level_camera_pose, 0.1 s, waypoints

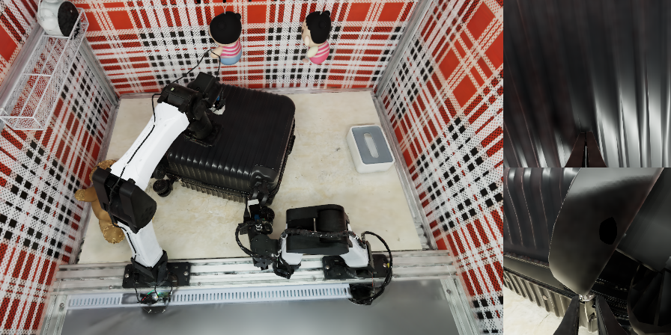R -8 830 358, -19 3 98, 98 0 19, 18. L -131 699 498, 8 97 23, 91 3 -41, 0. Camera 930, 0 86 50, 100 1 0
R498707340481503598598500519018 L467675375508597523591503459000

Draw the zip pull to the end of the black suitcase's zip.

R499707339482503598598500518030 L466681370504599511591501458000
